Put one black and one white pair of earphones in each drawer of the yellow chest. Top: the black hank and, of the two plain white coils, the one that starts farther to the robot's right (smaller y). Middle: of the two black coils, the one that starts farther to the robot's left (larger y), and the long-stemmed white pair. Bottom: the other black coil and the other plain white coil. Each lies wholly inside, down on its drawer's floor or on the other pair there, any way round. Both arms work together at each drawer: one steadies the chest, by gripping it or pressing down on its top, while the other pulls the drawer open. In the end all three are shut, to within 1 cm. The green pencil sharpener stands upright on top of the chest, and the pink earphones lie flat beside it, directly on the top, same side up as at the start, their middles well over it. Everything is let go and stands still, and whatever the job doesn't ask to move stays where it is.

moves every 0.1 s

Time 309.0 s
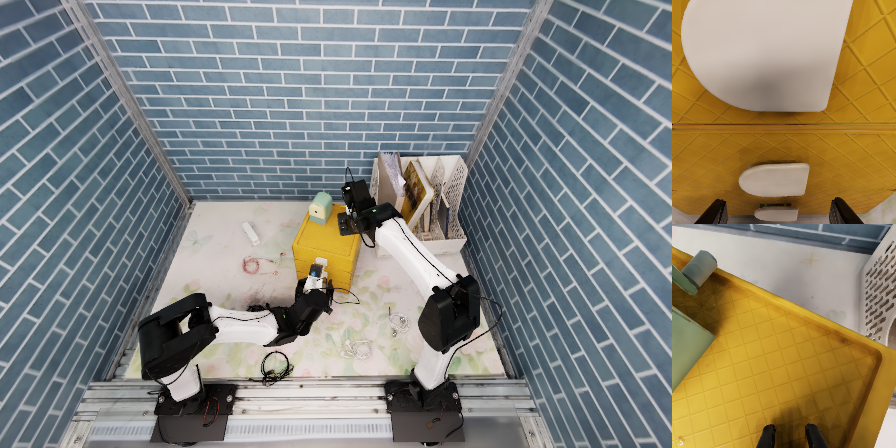C550 R509668390484576562598504521017 L489699357523538590597501474055

R505523483488500496500 L505494515
R506523483488500496500 L503495513
R505523483488500496500 L502496511
R505523483488500496500 L501497509
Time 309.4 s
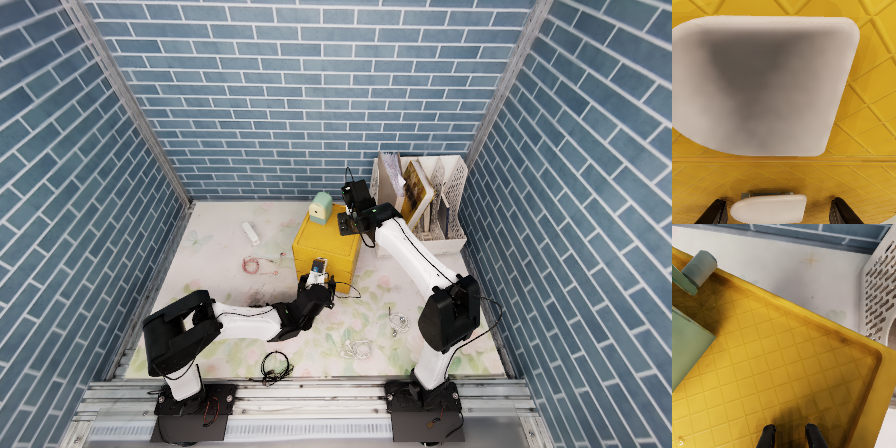C550 R509668390484576562598504521017 L490698360524537590597501474055

R505523483488500496500 L500497507500500499460
R506523483488500496500 L500497506501500499460
R505523483488500496500 L501496505501500498463
R505523483489500496500 L502496503501500498465
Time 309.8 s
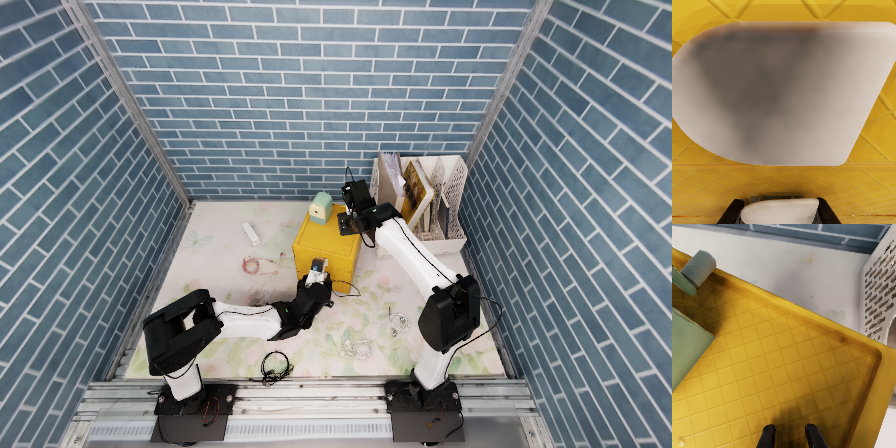C550 R509668390484576562598504521017 L489698361523538590597501475036

R505523483488500496500 L502496503501500498465
R506523483488500496500 L502496503500500498465
R506523483488500496500 L502496503
R505523483489500496500 L502496503
R505523483489500496500 L501497497
R505523483488500496500 L499497491
R506523484488500496500 L495497477
R506523483488500496500 L491498464
R505523483489500496500 L487498453
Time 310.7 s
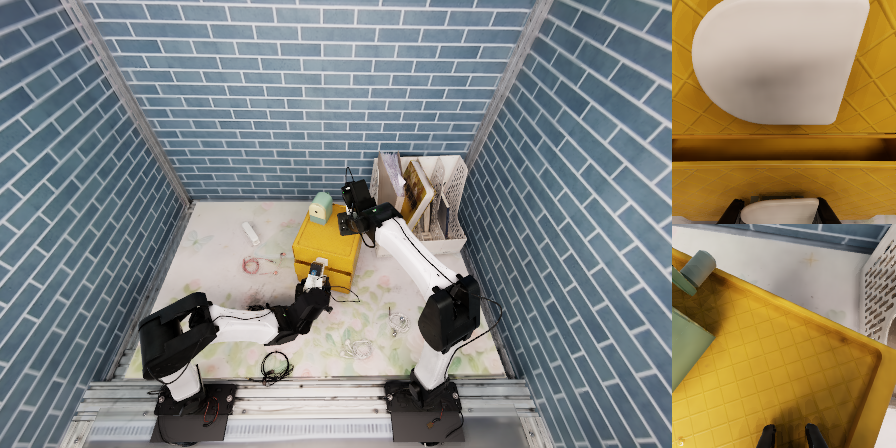C550 R509668390484576562598504521017 L488698358523537590597501475036

R505523483488500496500 L485498450
R505523483488500496500 L487498458
R506523484488500496500 L487498458
R505523483489500496500 L487498456
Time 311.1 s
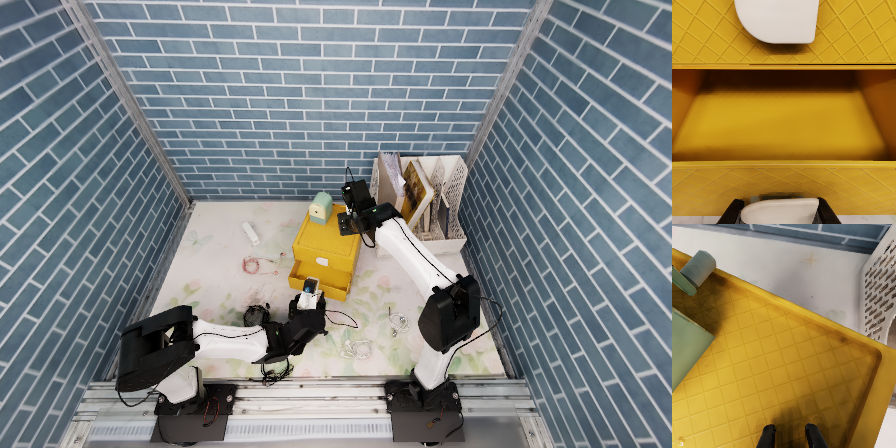C550 R509668390484576562598504521017 L485698345523537590597501475036

R505523483489500496500 L488498459
R505523483489500496500 L487498459
R506523484488500496500 L487498458
R506523484489500496500 L487499461
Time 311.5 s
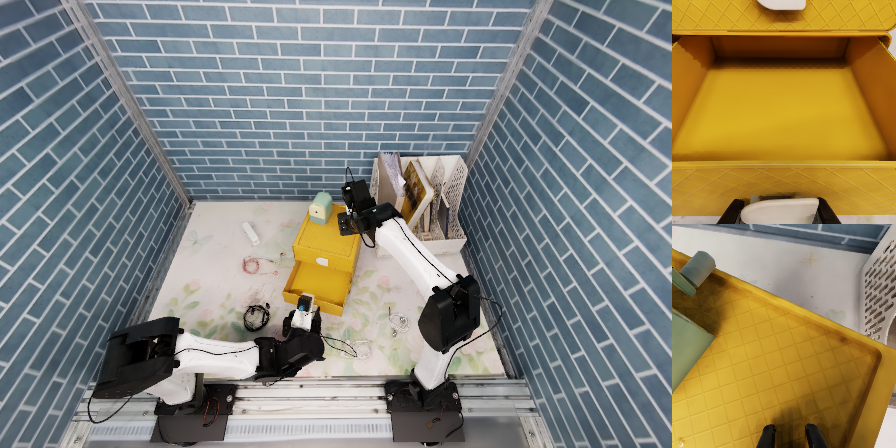C550 R509668390484576562598504521017 L482698332522537590597501475036

R505523484489500496500 L489499467
R505523483489500496500 L491498478
R505523484489500496500 L493498484
R506523484489500496500 L494498489499500499523
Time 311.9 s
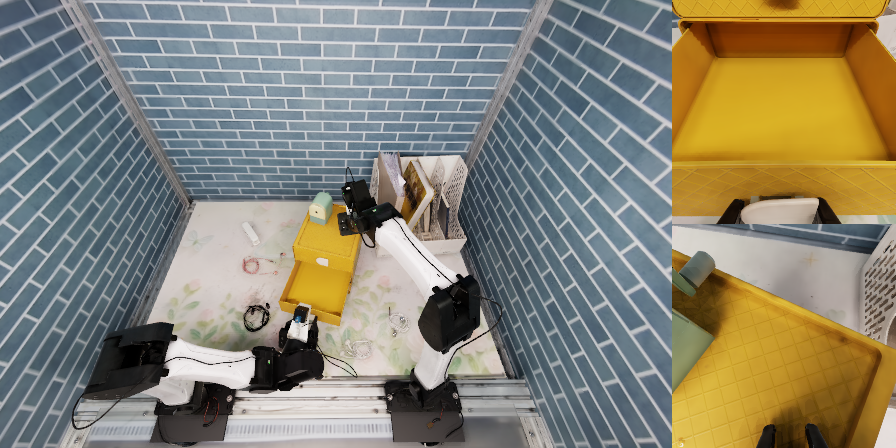C550 R509668390484576562598504521017 L480698326522537590597501475036

R506523484489500496500 L495498492499500499523
R506523484489500496500 L495498493499500499520
R505523484488500496500 L493498496
R505523483489500496500 L493498496
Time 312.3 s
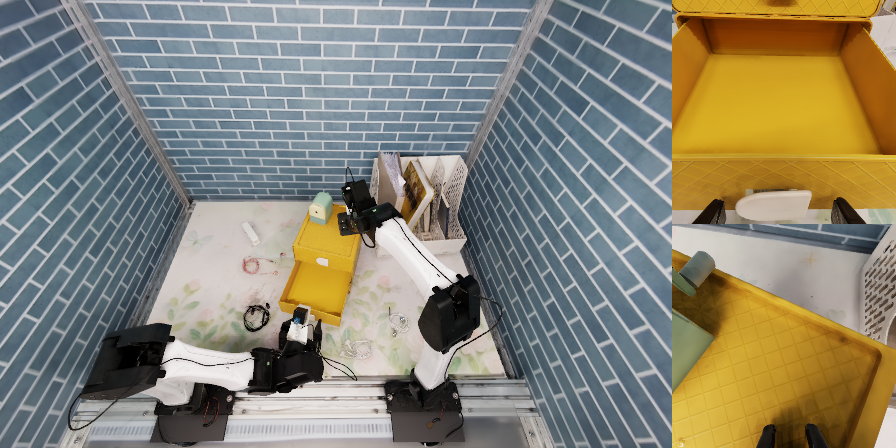C550 R509668390484576562598504521017 L481698325524537589597498475057

R505523483489500496500 L493499497
R504509488491500496500 L491501490500501503500
R504494493494500497500 L489502484499502503500
R503487496495500497500 L488501482499502502500
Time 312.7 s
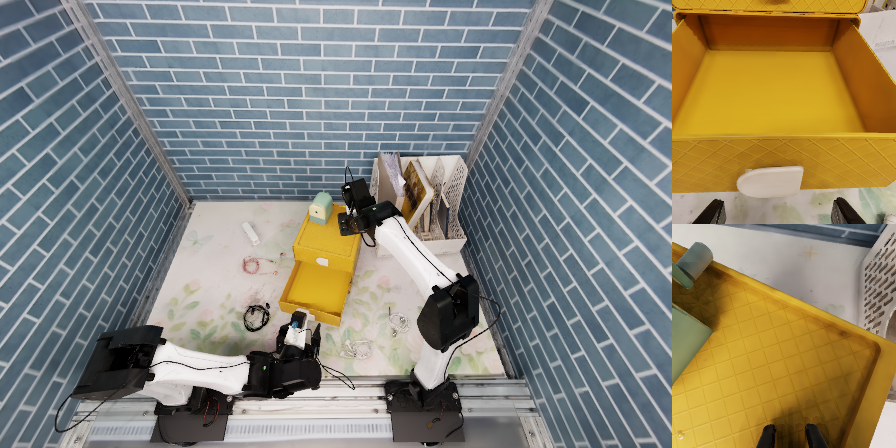C550 R510668389485578560598503521017 L481697321526539588596498472057

R503477493495497497500 L476505490496507504500
R502466491496493498500 L465509498492512506500
R505467480496488498505 L457511504490516507500
R509475469496484497505 L460510508489518508500
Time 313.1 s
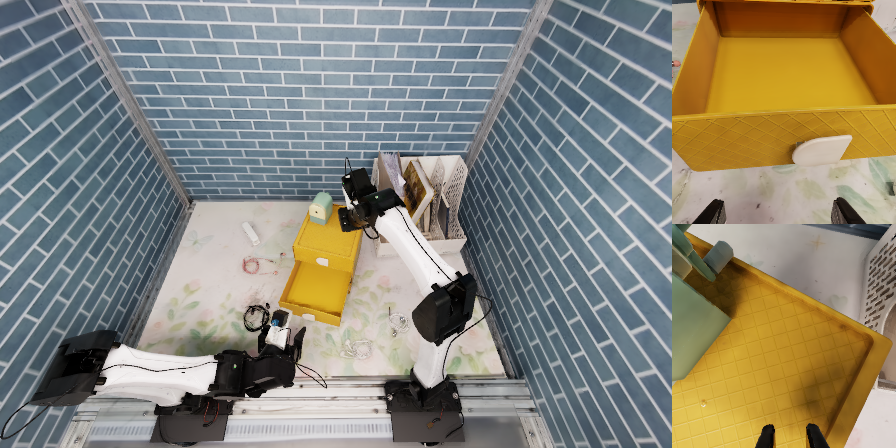C550 R510663386483584552596502527019 L469696320535545582593493464057

R510486464495484497500 L468514505491518510500
R511485458497483498500 L470518504491520512500
R511481455500483499500 L470521503491521513500
R511482453501482499500 L467522504491522513500
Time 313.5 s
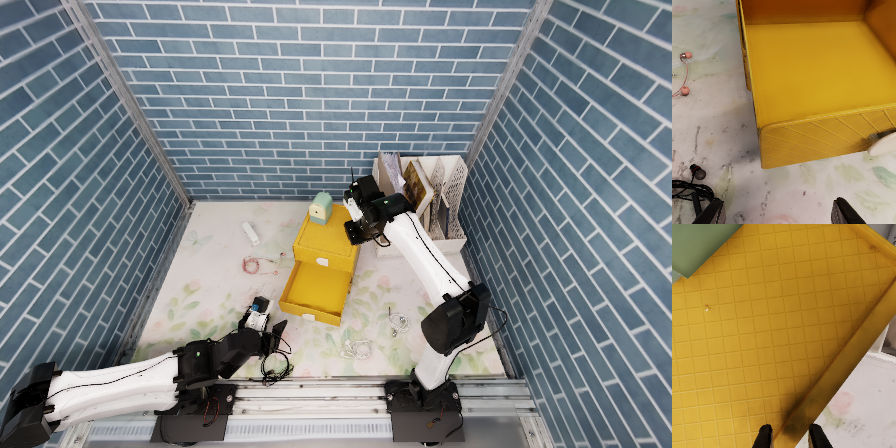C550 R514665373480589540591502541020 L456696325541552575589493456057

R507481467503486500500 L481519498493520512500
R506485469503487500507 L485521496492522512500
R506491466503486500507 L486522497491524512500
R508495458501484499500 L477518504491522510500
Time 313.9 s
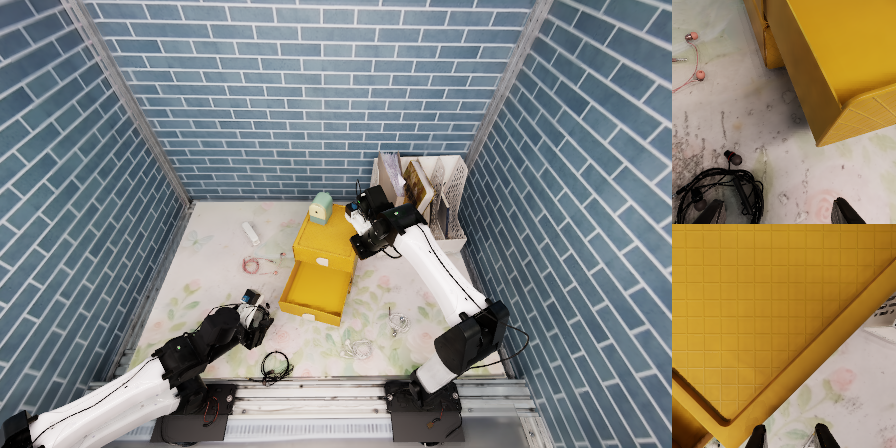C550 R517666361478591534585501552027 L445701328542562566585498448057

R505488469503487500500 L489511499494521506500
R505488470504487501500 L496507498495524505500
R505493467504486500500 L498503502496526505500
R506499459502484499500 L489502511496524505500
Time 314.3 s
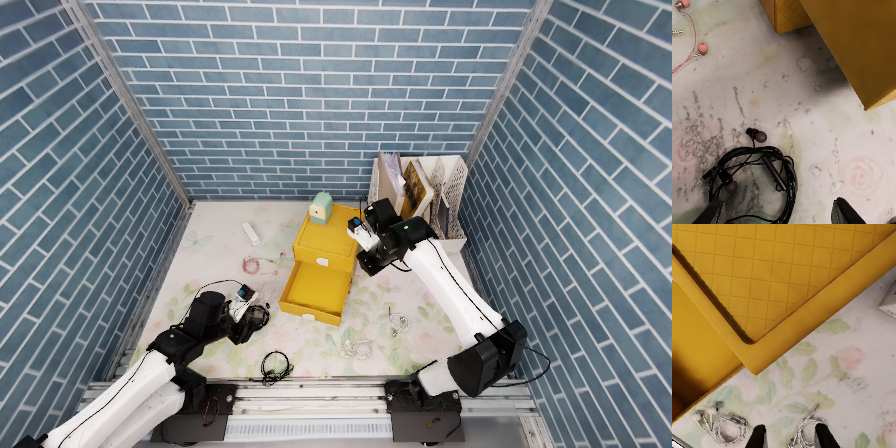C550 R521669351476593529579501561027 L437705330544572554578499438057

R502493470503487501500 L495500507498521503500
R501495470503486501506 L499500506499522503500
R502500468503484500506 L498501507500522503500
R503506460502482499500 L493501513499521504500
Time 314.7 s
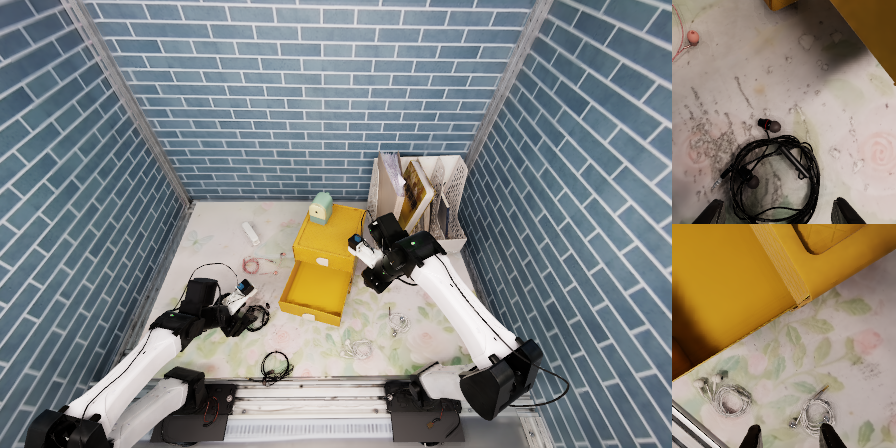C550 R522671342475594524572501569032 L434707333547577544570499428057

R501498470503486500500 L495501510500517503500
R501500471503485500500 L497502507500519503500
R501505470503484500500 L497502508501519504500
R502513463501482499500 L494505512499519505500
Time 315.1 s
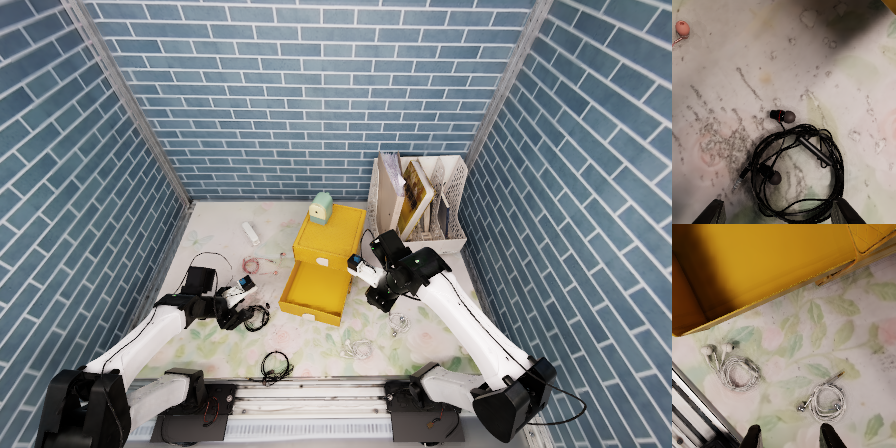C550 R524676331475595518562501579032 L430709336546582534560499420057

R501514463502481499500 L496507509498519505500
R500515466502481498500 L498507505498518505500
R500517468501481498500 L500506503499517504500
R499520472501482497500 L500504501499513502500
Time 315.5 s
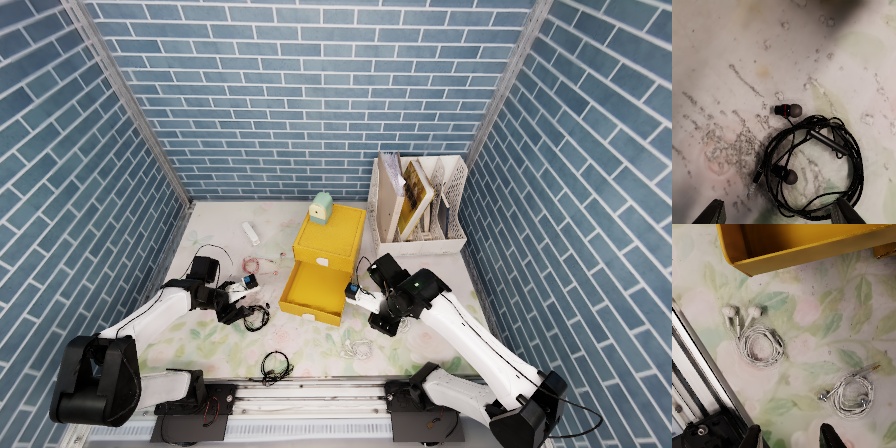C550 R526684318477597510546502589032 L429711339545586524546500411057

R498523475502483497500 L500503500500508501500
R496525479503483497500 L500501499500505500500
R494527485504484497500 L500501500500503499500
R492527491504486497500
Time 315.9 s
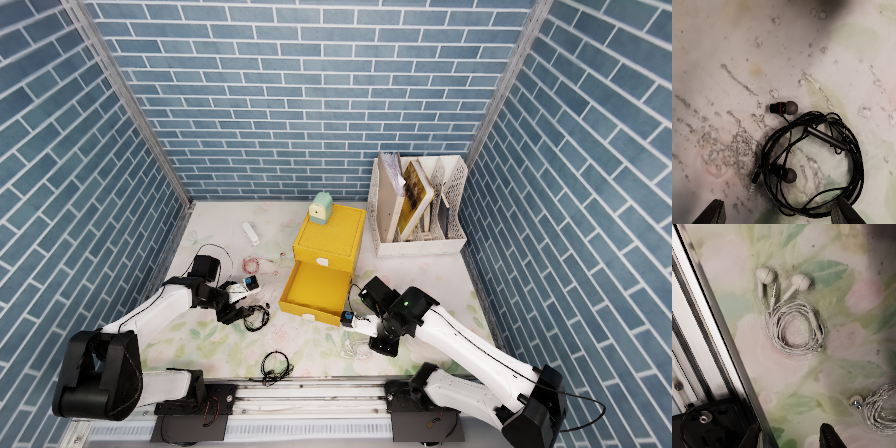C550 R527697307484599500528505596032 L428712339545587521541501409057

R491526496505488498500
R490519500505490499500
R489516504505492500500
R489512507505494500500
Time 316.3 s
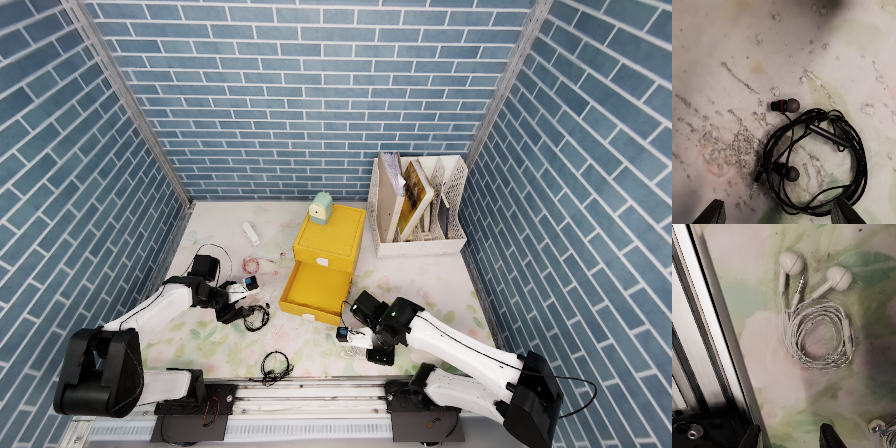C550 R526706304490599497519505598032 L428712339545587521540501408057

R490511507505494500500 L502499500
R490508507505495501500 L502499499
R490505506505495501500
R491504506504496501500
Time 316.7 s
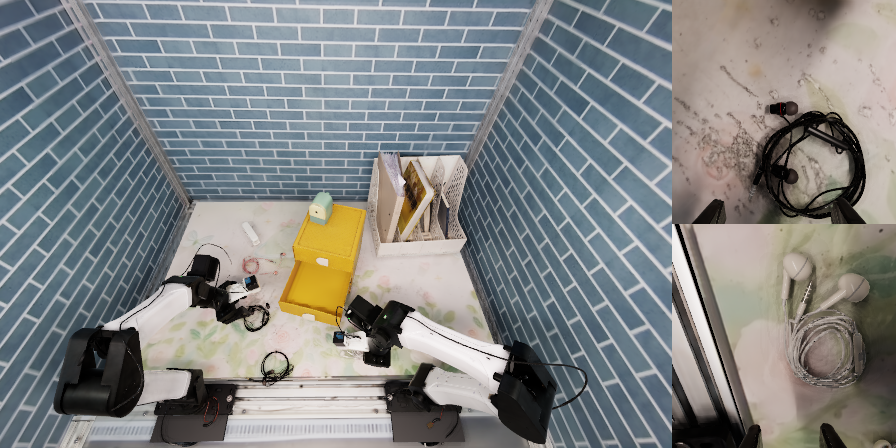C550 R525711304493600497516504599032 L428712339546586520540500408057

R492503506504496501500
R493504505504497501500
R493503505504496501500
R493501505504497501500
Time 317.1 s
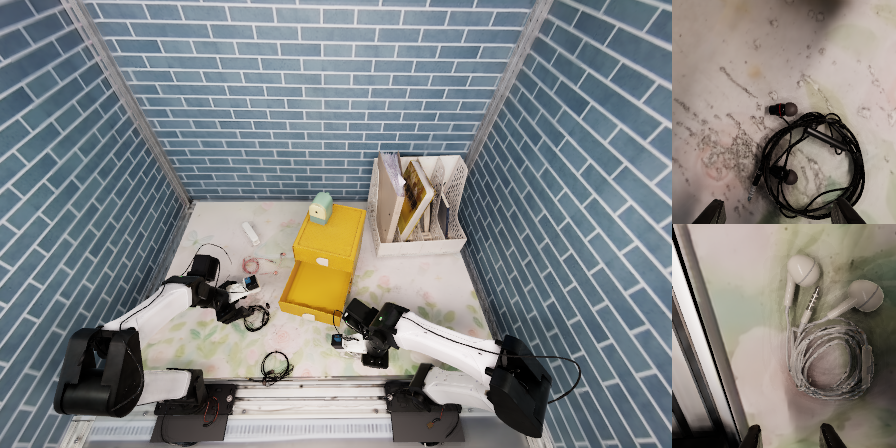C550 R525714304494600497514504599032 L429712339546586520540500408057

R493498505503497502500
R494496505504498502500
R494496505503498502500
R495496504503498502500
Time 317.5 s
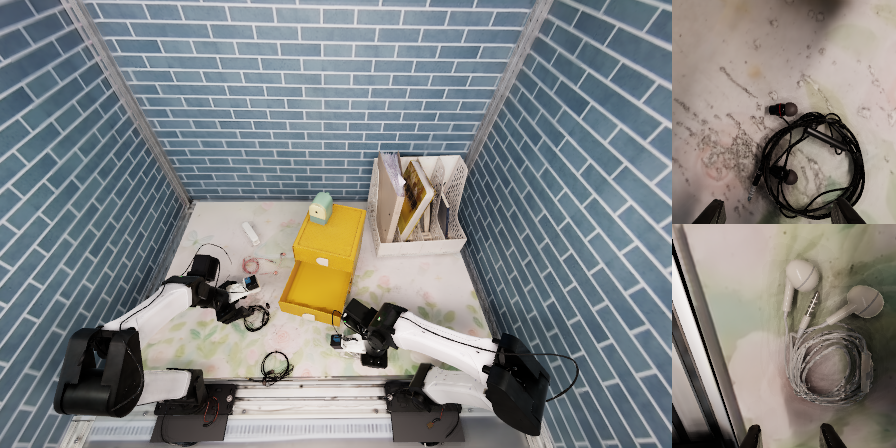C550 R524714304494600497513503599032 L429712339546586520540500408057

R495495504503498502500
R496495504503498502500
R496495504503499502500
R496495503
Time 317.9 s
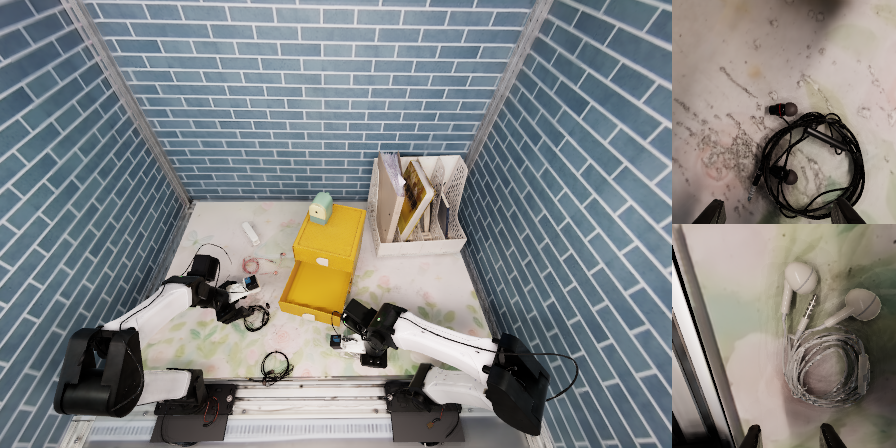C550 R524714305494600499512502599032 L429712339546586520540500408057

R496496503
R497496502
R498497502
R498498501
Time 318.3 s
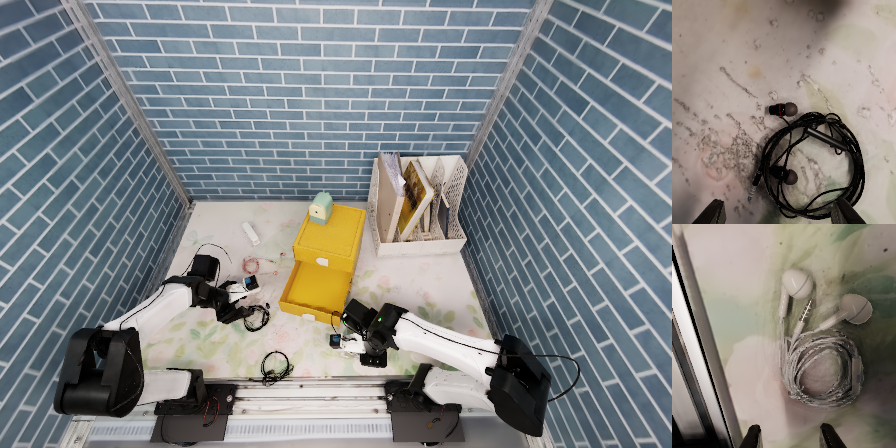C550 R523713305493600500511501599032 L429712339546586520540500408057

hold
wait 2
R497509501499499500500 L504509503
R495518502499497500500 L509518507500499500500
R495526502498497498500 L512526508499499501500
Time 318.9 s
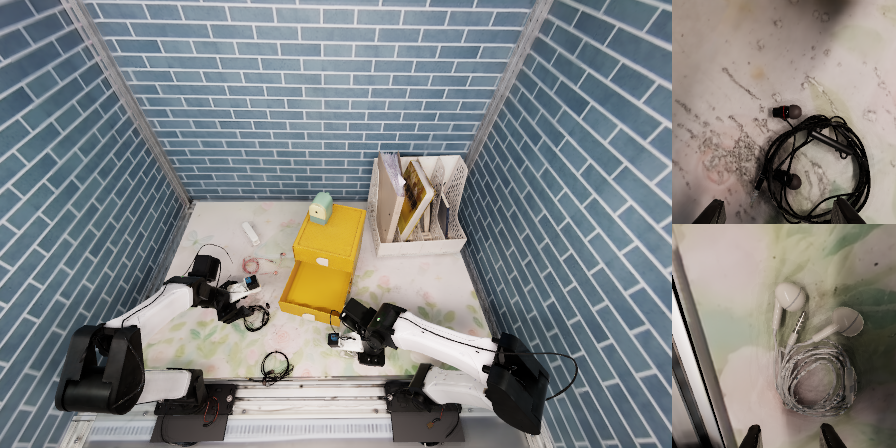C550 R521715306492600501511500599032 L429714340547586520540500409057

R497531500497496497500 L512529509498498502500
R499528498497497497500 L508525509
R500524498498497499500 L503521509501498502500
R502520497 L500518506
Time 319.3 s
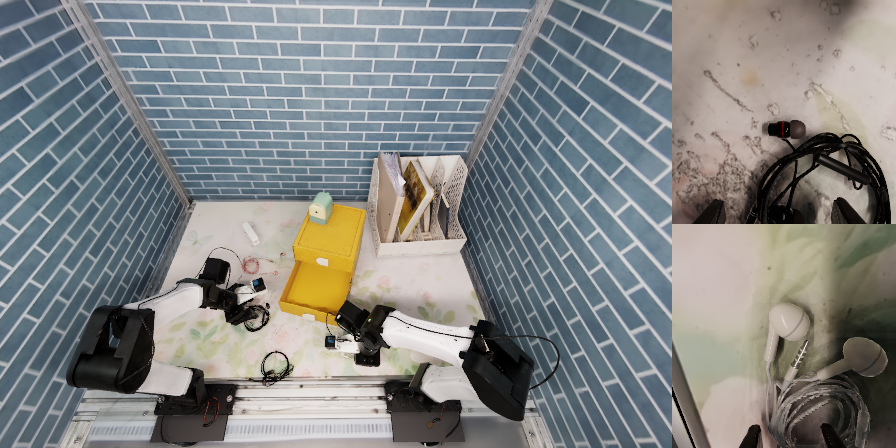C550 R520722307493600500509501600032 L432721341546587519541497409057

R504519496 L499517504
R505518496 L498515503
R506516495 L498514502
R507514495498500498500 L498512501
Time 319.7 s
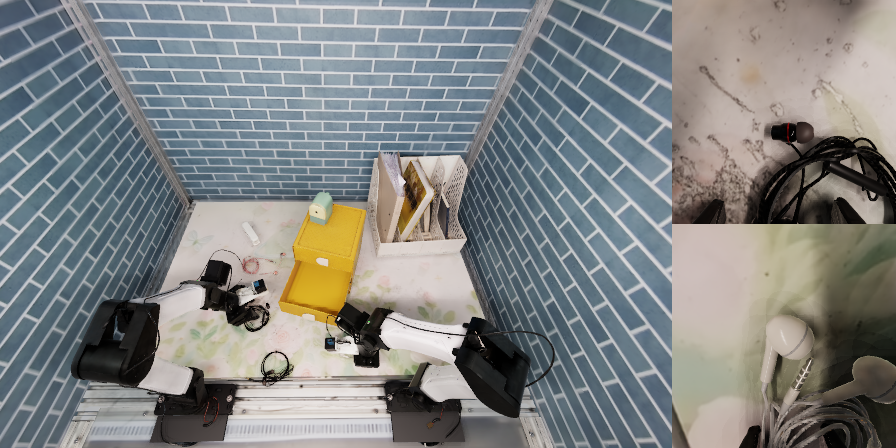C550 R520724307493600500508500600032 L432724342547586519541498409057

R508513495498500498500 L498511500
R508513495497500498468 L498512498500500502460
R508514495497500498468 L498512497499500502460
R508514495498500497485 L497512495498500503461
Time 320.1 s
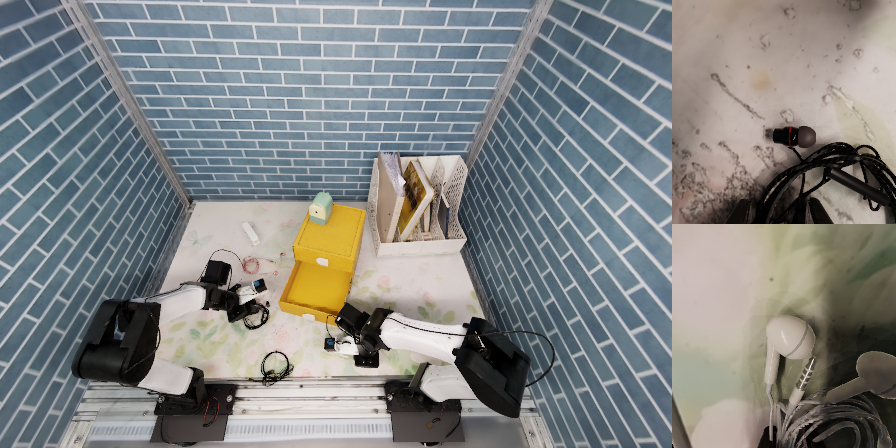C550 R519725307492600499507501600015 L432724344547585522541501409029

R509513495498500497486 L497511493497500503472
R509513495498500497487 L497511493496500503472
R509513496498500497490 L497511493496500503472
R509503495498500497490 L497501493496500503490
R509493496498500497490 L497491493496500503490
R509479496498500497490 L497476495497500503490
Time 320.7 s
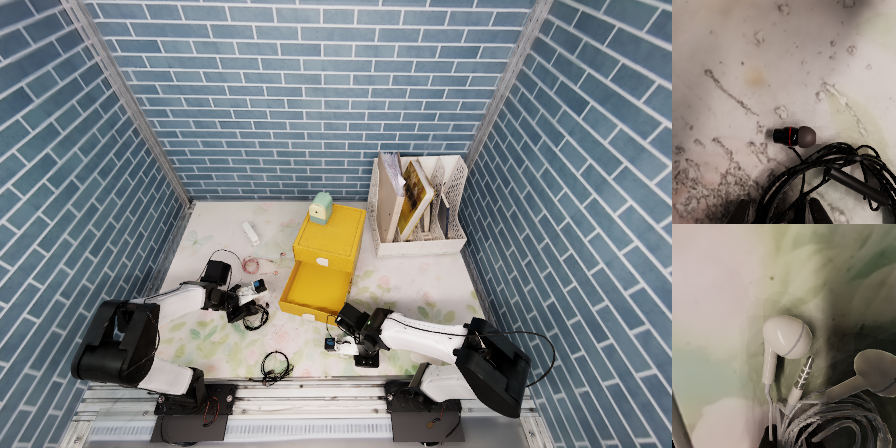C550 R520723307492600499507501600015 L432723342547586520541499409029

R508464496498500497490 L498462498
R508472496498500497490 L498470501
R511487494497500496490 L498485498
R515502491496500494490 L498501493496500502490
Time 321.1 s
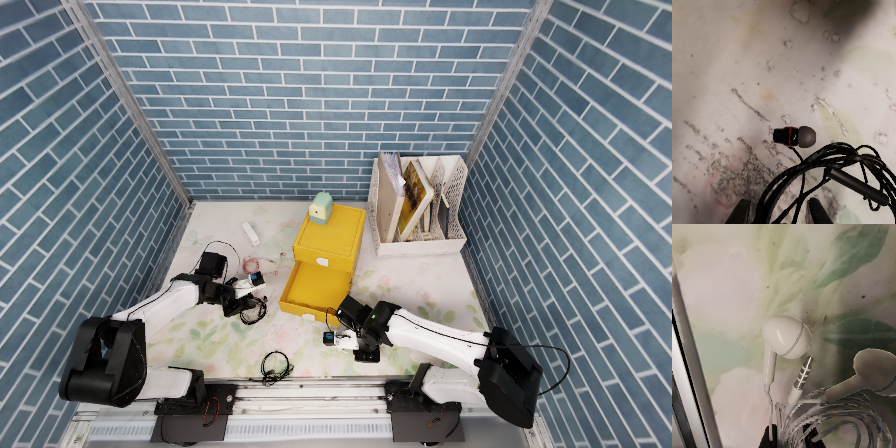C550 R519714308490599501507500600015 L432713343547586521541500409029

R514505492496500494490 L498504495497500502490
R510504494497500496490 L498502499
R509504495498500496490 L499502500
R507504496498500497490 L499502500
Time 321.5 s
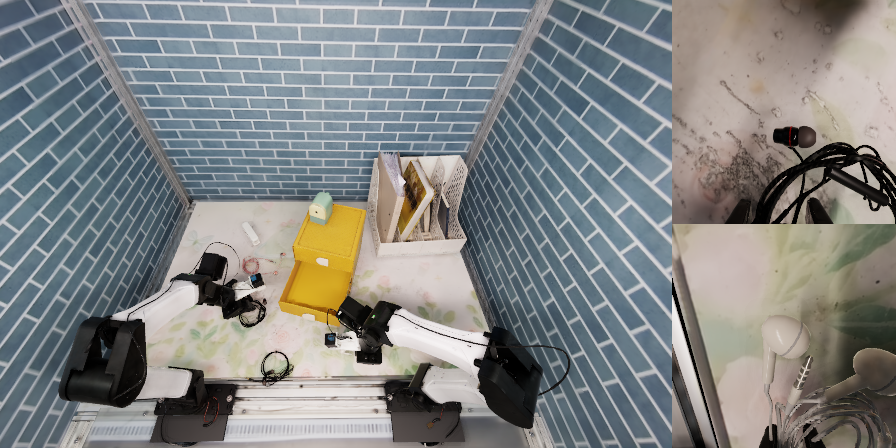C550 R520714307492600500507501600014 L432714342546587520542498409029

R506504497
R505503498
R503502498
hold
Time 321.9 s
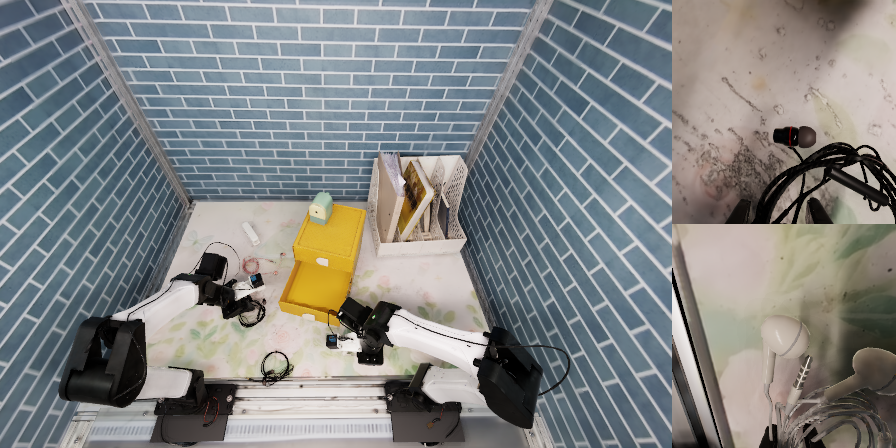C550 R521715306494600498507502600014 L431714342545587520542499409029

hold
hold
L501486503500502501490
L501471504500504502490
L502458506500506502490
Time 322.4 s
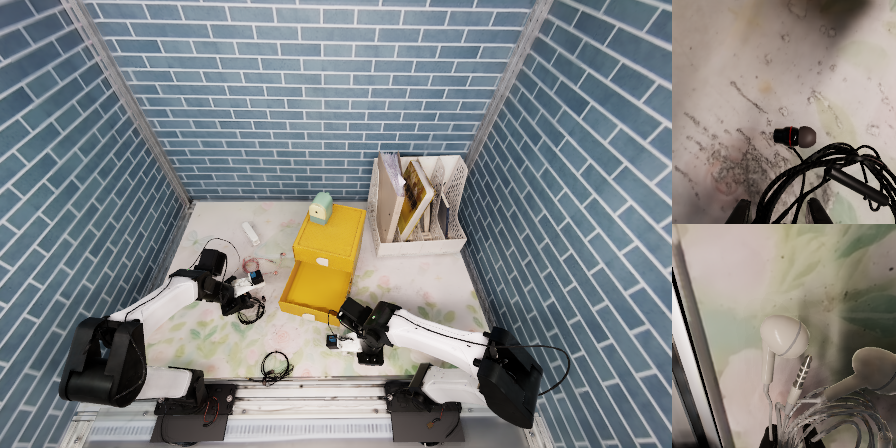C550 R521715306494600498507502600014 L431709344544587520541500409029

L505454504500508502490
L507455497499509502490
L508456494499510503490
L506469492498508503490
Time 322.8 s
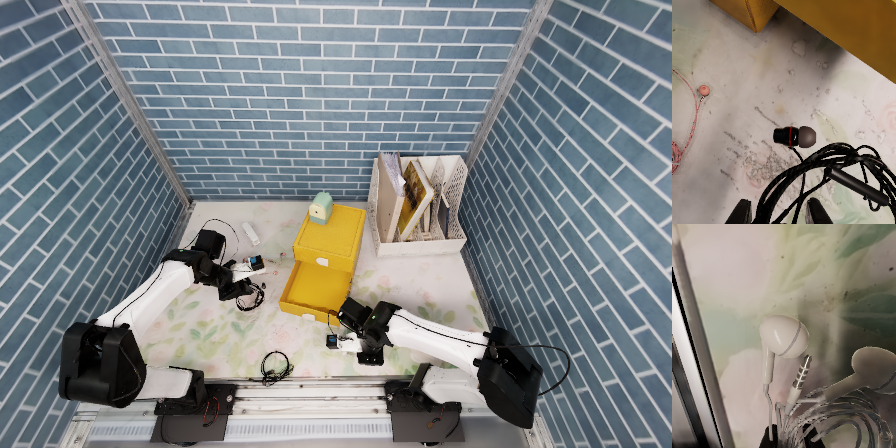C550 R521715306494600498507502600014 L433694348544588519534503406029

L511471493499507502490
L516472494500507502490
L522465498502508502490
L516473500502506502490
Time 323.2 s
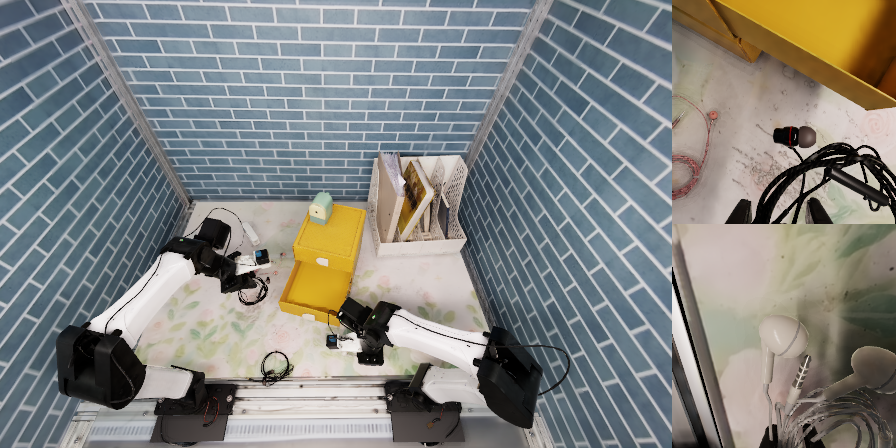C550 R521715306494600498507502600014 L439684348545588518526507404029

L521480500502504502490
L527486499502503502490
L536483502504504502490
L527484504504501501490
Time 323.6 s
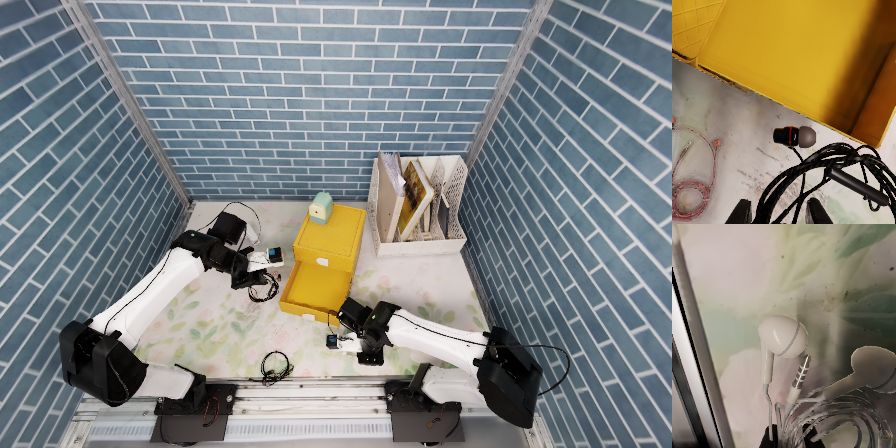C550 R521715306494600498507502600014 L448679348544588518519511402029

L528487506504500501490
L532491507505499501490
L541491508506501501490
L532491509506500500490
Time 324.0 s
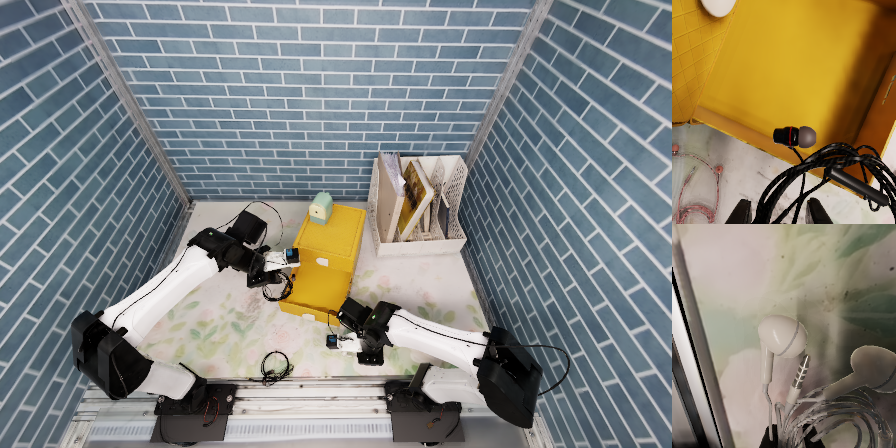C550 R521715306494600498507502600014 L458677347543589518515513402029

L532492511507499500490
L535494511508499501490
L544495511508500502490
L535495510507500501490
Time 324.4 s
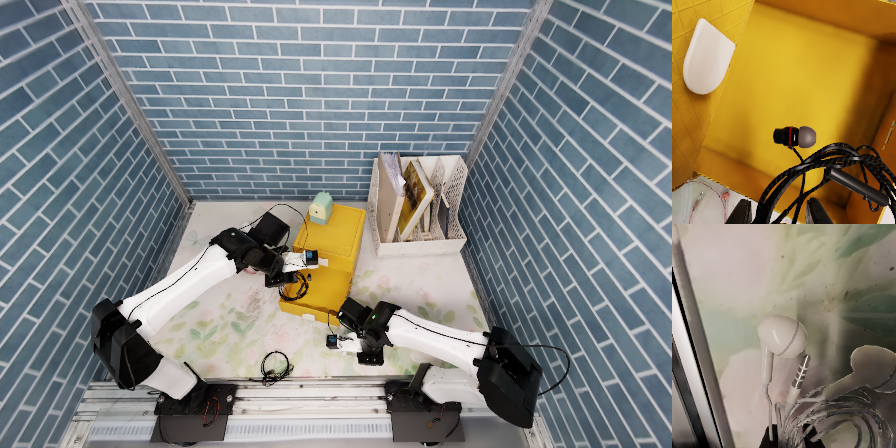C550 R521715306494600498507502600014 L471677348541589521510518402029

L531498511508500502490
L530501510509501503490
L524505511509501503490
L517509508507501501490
